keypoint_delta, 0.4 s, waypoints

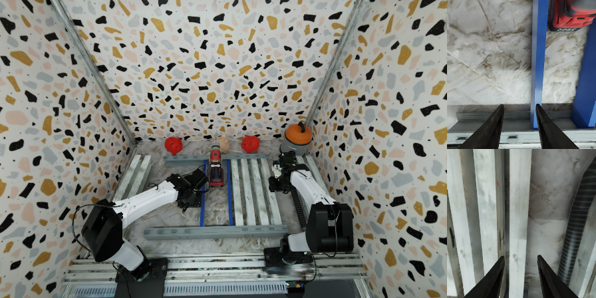R 252 787 445, -8 96 26, 100 6 7, 51. L -148 785 366, 0 97 22, 100 -1 2, 49. Camera 891, -1 74 67, 100 1 0

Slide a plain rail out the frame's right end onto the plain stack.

R478551509516502514526493502 L551541518492501510484496503
